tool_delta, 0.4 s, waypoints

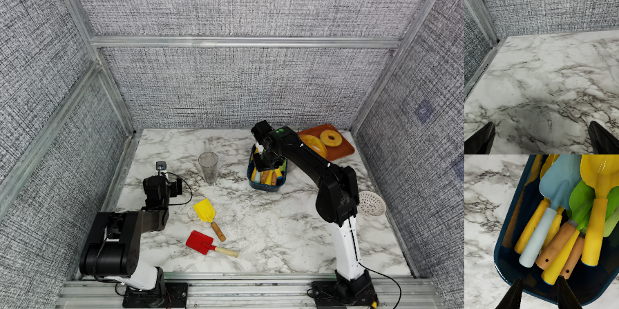R 132 769 553, -6 97 23, 97 1 22, 34. L -264 788 516, -15 42 90, 99 11 12, 91. Camera 883, 1 78 63, 100 -1 0

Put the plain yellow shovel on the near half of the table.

R546550470501505506501 L500500500
